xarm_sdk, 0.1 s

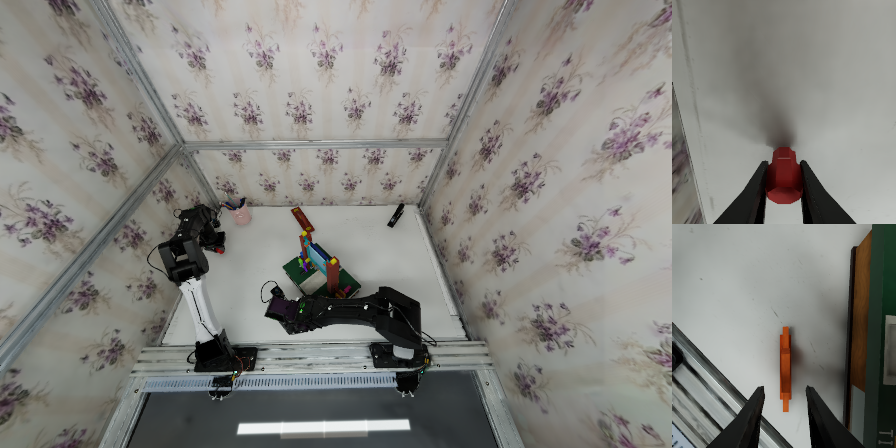R 127 84 74, 32 32 -89, 70 -71 -1, 36. L 446 468 31, 1 1 -100, 21 -98 0, 26. Camera -128 -71 883, 65 -1 -76, -2 -100 0
right.set_servo_cartesian([127.2, 84.4, 74.3, -179.6, -27.1, 44.5])
right.set_gripper_position(363)
left.set_servo_cartesian([446.4, 468.3, 30.7, -179.7, -0.4, 12.0])
left.set_gripper_position(269)

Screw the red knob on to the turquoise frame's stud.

right.set_servo_cartesian([127.6, 83.8, 76.1, -179.6, -27.3, 44.4])
right.set_gripper_position(366)
left.set_servo_cartesian([451.5, 467.9, 59.0, -179.2, -5.2, 11.4])
left.set_gripper_position(0)
